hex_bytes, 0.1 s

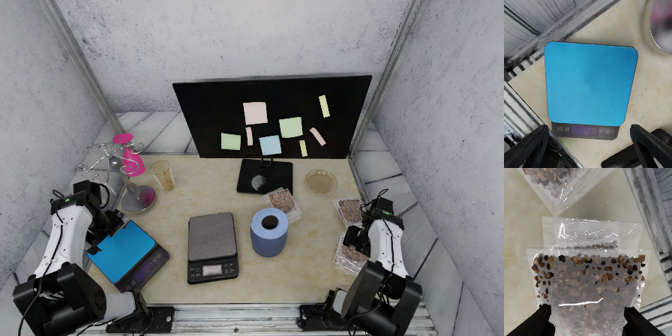R 361 795 329, 8 99 13, 86 0 -51, 60. L -481 733 344, -17 98 10, 52 0 85, 87. Camera 882, -1 75 66, 100 1 0

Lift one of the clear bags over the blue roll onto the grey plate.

7CE7E57458087B47BBC64800800800800800800000
